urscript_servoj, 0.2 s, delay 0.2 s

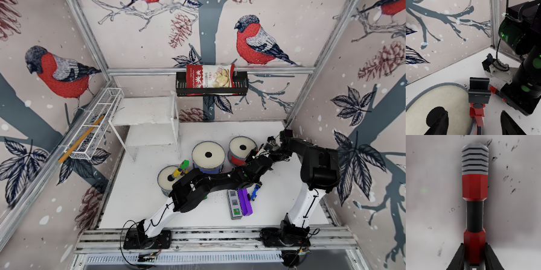R joints -10 113 73 -35 -6 -23, 406 -364 24, 25 6 -97, 23 -97 0, 22. L joints -66 134 102 14 -37 0, 352 -237 182, 87 -44 -25, -48 -85 -19, 56. Camera -124 59 879, 65 -1 -76, -1 -100 0
servoj([-0.1815, 1.9732, 1.2742, -0.6069, -0.1000, -0.4077]) # right
rq_move(196) # right
servoj([-1.1504, 2.3317, 1.7838, 0.2492, -0.6523, 0.0032]) # left
rq_move(104) # left

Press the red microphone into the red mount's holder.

servoj([-0.1838, 1.9481, 1.3191, -0.6826, -0.0990, -0.4103]) # right
rq_move(255) # right
rq_move(103) # left
